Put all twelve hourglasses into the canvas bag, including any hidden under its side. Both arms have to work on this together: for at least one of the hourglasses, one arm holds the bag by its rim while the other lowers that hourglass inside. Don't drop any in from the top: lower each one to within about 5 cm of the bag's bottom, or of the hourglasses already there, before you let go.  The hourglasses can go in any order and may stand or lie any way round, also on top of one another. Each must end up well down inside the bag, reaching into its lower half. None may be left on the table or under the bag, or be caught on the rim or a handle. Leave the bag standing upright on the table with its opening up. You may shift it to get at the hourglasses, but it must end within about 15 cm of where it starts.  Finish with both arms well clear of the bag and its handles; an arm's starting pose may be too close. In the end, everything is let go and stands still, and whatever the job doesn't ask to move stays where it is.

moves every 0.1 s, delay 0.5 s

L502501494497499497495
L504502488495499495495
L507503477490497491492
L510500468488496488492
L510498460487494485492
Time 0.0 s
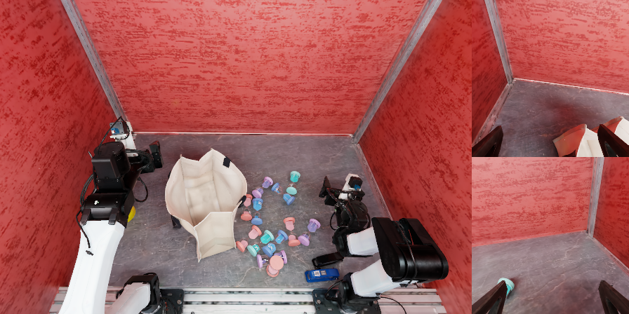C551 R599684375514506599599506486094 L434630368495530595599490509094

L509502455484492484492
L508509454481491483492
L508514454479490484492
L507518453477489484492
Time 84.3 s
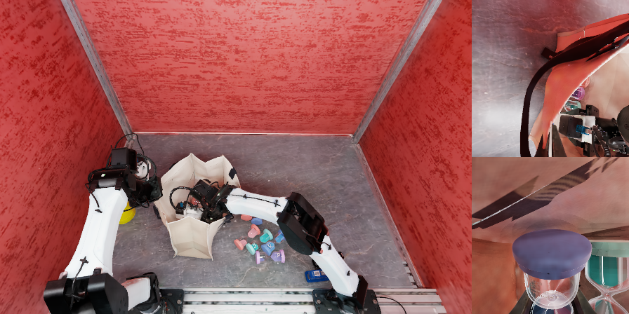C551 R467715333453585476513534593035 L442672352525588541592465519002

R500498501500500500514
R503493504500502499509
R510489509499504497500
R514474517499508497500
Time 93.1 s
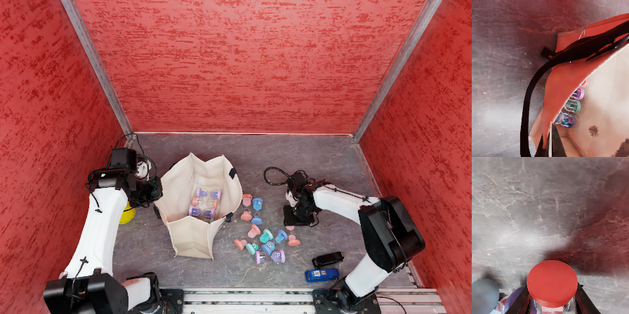C551 R556718345485599501598515509040 L442672352525588541592465519002

R501466494497499500500
R492449497500497502500
R486440498503495503500
R483446495502494503500
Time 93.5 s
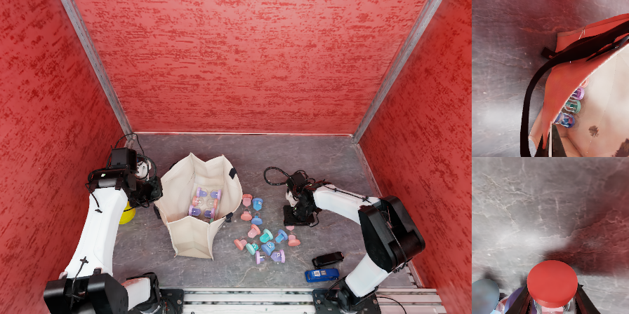C551 R556718345485599501598515509039 L442672352525588541592465519002

R481455491501493503500
R488476488498495501500
R494491488496497500500
R498499490495498500500
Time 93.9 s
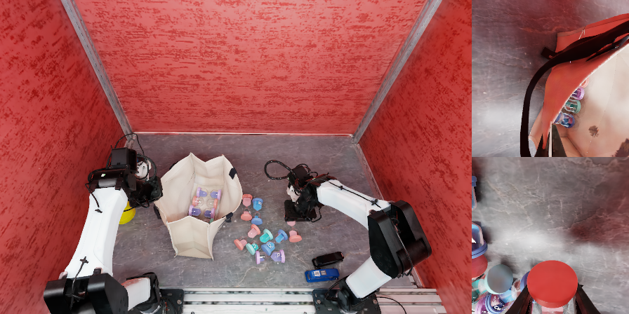C551 R555707347484599503598516509039 L442672352525588541592465519002

R497500493497498500500
R496500496
R495499497
R496499498
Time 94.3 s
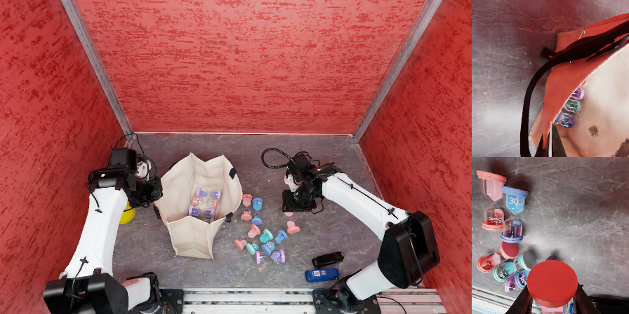C551 R550693347481598507597518515039 L442672352525588541592465519002

R496500499
R498500500
hold
hold
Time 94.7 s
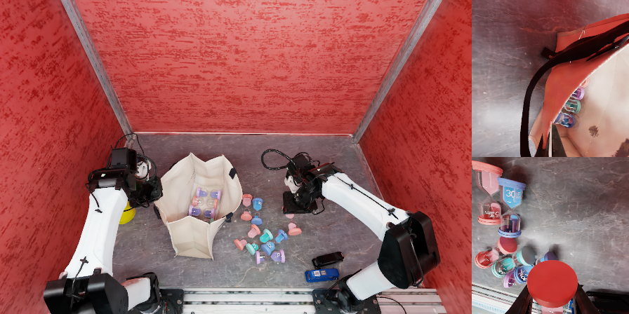C551 R550693346482598505597518515039 L442672352525588541592465519002

hold
hold
hold
hold
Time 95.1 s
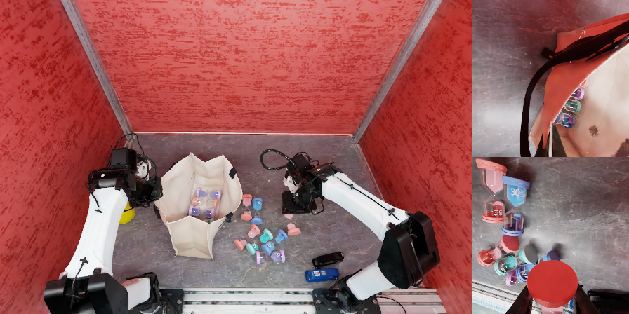C551 R549693345480598504597519516039 L442672352525588541592465519002

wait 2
R491491502501498502500
R482480505504495504500
R467463508507491507500
R459453509509489508500
R455449509510487509500
R455450507510487508500
R455453507509486507500
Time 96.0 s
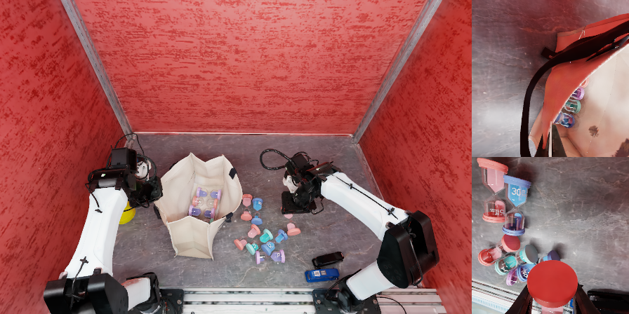C551 R548692346480598505597519517039 L442672352525588541592465519002

R454455507510486507500
R452458508511485506500
R451460507511484506500
R454468507511485504500
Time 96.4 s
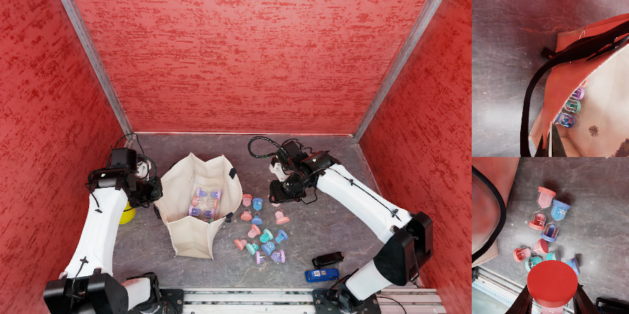C551 R534676350470595513591525532039 L442672352525588541592465519002

R459476508510486503500
R467484506509488502500
R465491507509487501500
R462496508510486501500
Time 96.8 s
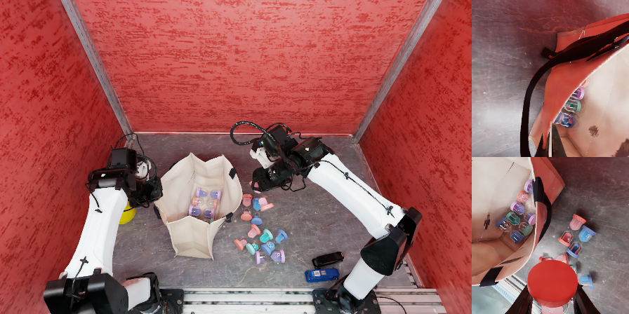C551 R517660353460590518583527550039 L442672352525588541592465519002

R462499508510486501500
R464510508510486499500
R465517509510486499500
R467518510510487499500
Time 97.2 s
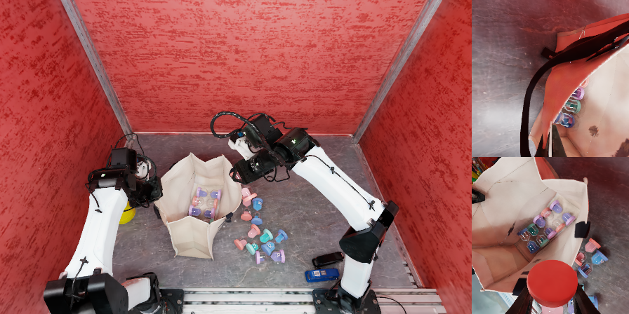C551 R503651355452585520572525564039 L442672352525588541592465519002

R467522513511487499500
R468525515511487500500
R472524515511488500500
R474529514510488500500
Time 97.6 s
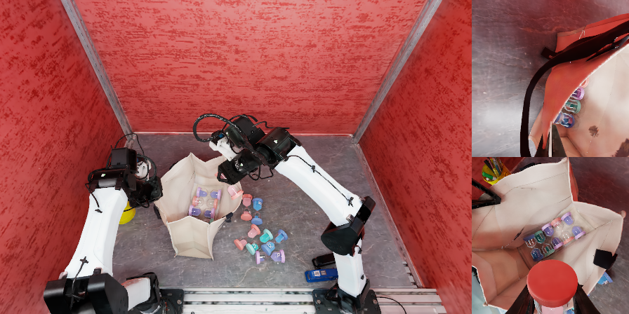C551 R491653355450584519561520577039 L442672352525588541592465519002

R475536513508488499500
R477538512507489498500
R477541512507489499500
R479542511507489499500
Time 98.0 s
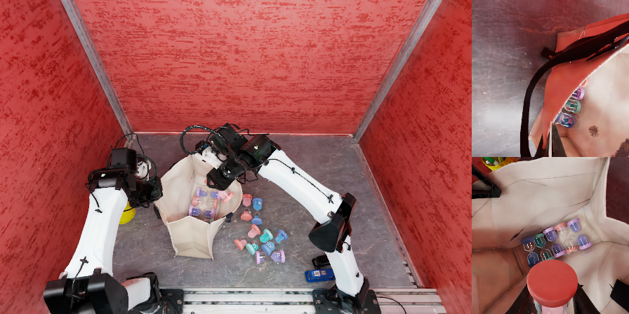C551 R483662356450585516550513586039 L442672352525588541592465519002

R481539510506489499500
R480539511506489500500
R481539511506489500500
R483537509505490500500
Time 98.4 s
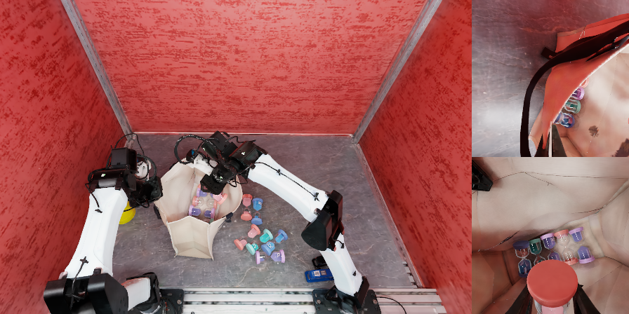C551 R477672358451586514540507592039 L442672352525588541592465519002

R486528507504492501500
R488524505503493501500
R490520505503494502500
R490520504502495502500
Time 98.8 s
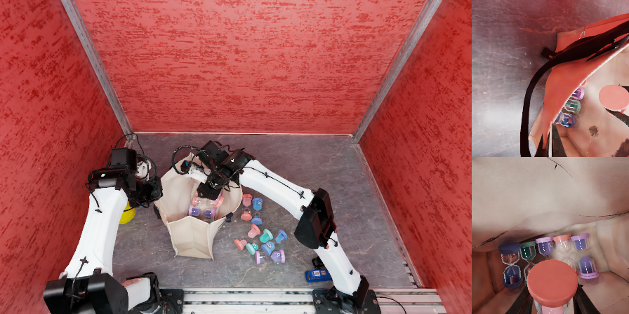C551 R473685360453587512530502595039 L442672352525588541592465519002

R491520504501496501500
R492520503501496501500
R493517503501497501500
R493513503501497502500
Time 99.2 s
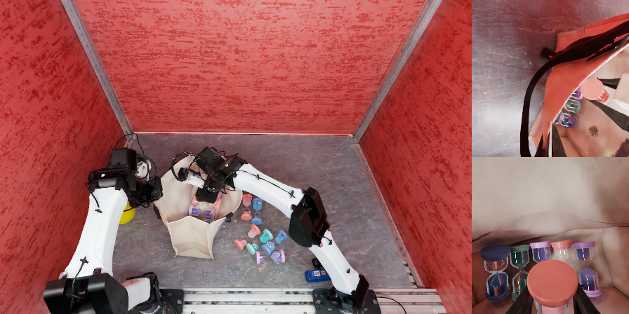C551 R470693362453588511522499598039 L442672352525588541592465519002

R493512503501497502500
R494515503501497501500
R495514502
R496511502
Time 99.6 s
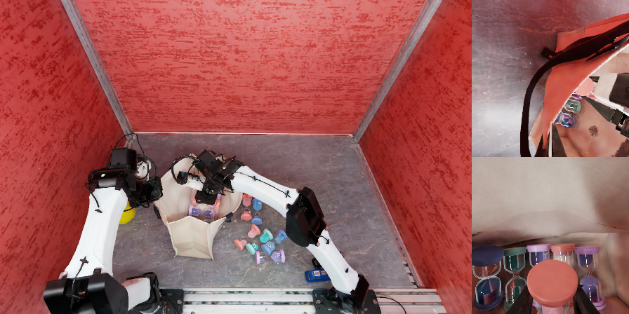C551 R469698362454588510518498598039 L442672352525588541592465519002

R497509501
R497509501
R497509501
R497509501
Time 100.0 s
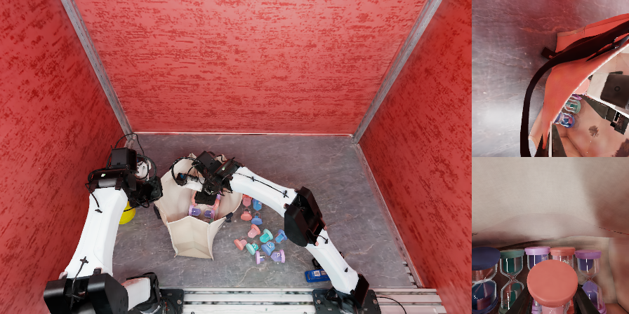C551 R468700363453588510516497599039 L442672352525588541592465519002

R497508501
R498507500
R500505499499500500506
R501502499499500500506
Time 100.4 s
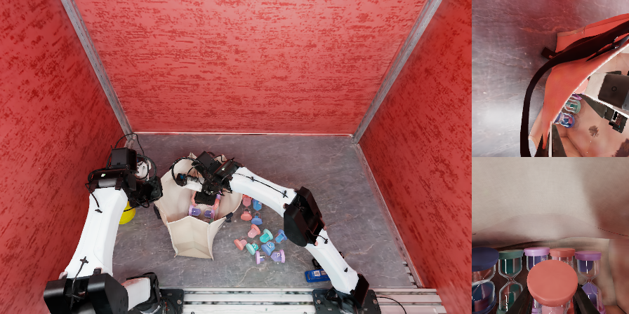C551 R468700363453588510515496599039 L442672352525588541592465519002

hold
R500500500500500500506
hold
R500500500500500500506
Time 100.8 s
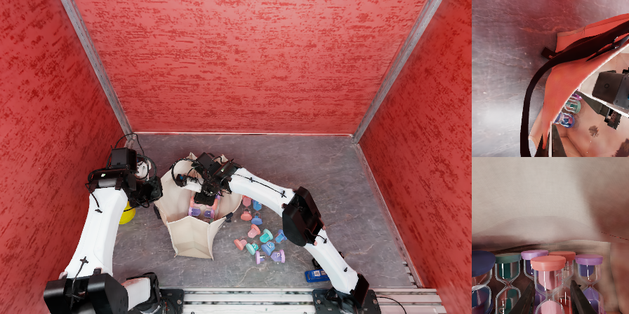C551 R467702363452587510515496599035 L442672352525588541592465519002

hold
R500500500500500500506
hold
R501500500500500500506
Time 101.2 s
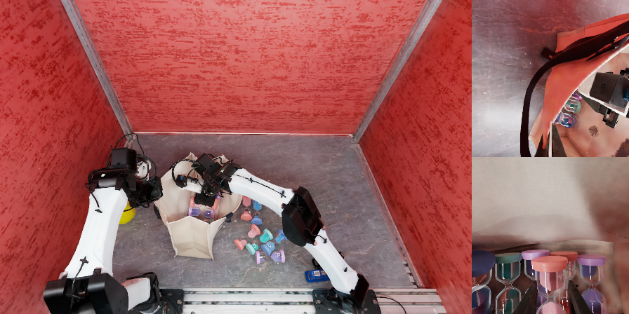C551 R467703363452587510514497599030 L442672352525588541592465519002

hold
R501500500500500500506
hold
R501500500500500499506
